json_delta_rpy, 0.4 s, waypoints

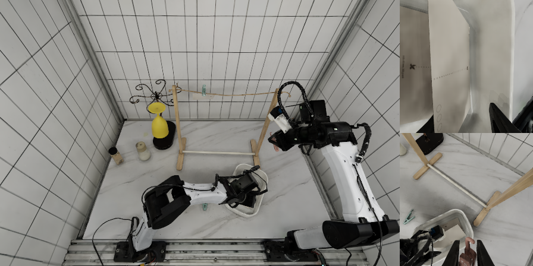R 333 -221 330, 52 36 -77, 57 -82 0, 19. L 199 -161 54, 17 -56 -81, -42 -79 45, 48. Camera -117 67 896, 64 0 -76, 0 -100 0

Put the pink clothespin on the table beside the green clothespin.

{"right": {"position": {"x": 0.1, "y": -0.2, "z": -0.1}, "rotation": {"roll": -0.1, "pitch": 0.0, "yaw": 0.0}, "grip": 0.14}, "left": {"position": {"x": 15.9, "y": 4.4, "z": 6.2}, "rotation": {"roll": -0.3, "pitch": -0.2, "yaw": 0.0}, "grip": 0.65}}
